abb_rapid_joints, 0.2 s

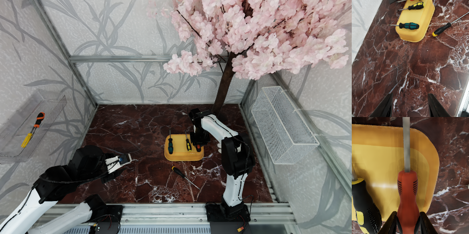R joints 20 108 85 -68 0 17, 327 -186 91, -3 0 -100, 5 -100 0, 30. L joints -41 37 56 -63 -1 33, 151 175 247, 53 -45 -71, -84 -38 -39, 47. Camera -125 -60 888, 64 0 -77, 0 -100 0
T_ROB_R: MoveAbsJ [19.8,108.2,85.0,-67.5,-0.2,17.0], vmax, fine, tool0;
T_ROB_R: g_MoveTo 29.8;
T_ROB_L: MoveAbsJ [-41.2,37.4,55.6,-63.1,-1.0,33.1], vmax, fine, tool0;
T_ROB_L: g_MoveTo 47.5;

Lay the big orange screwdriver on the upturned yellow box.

T_ROB_R: MoveAbsJ [19.8,107.9,85.3,-67.9,0.0,16.8], vmax, fine, tool0;
T_ROB_R: g_MoveTo 0.0;
T_ROB_L: g_MoveTo 48.6;
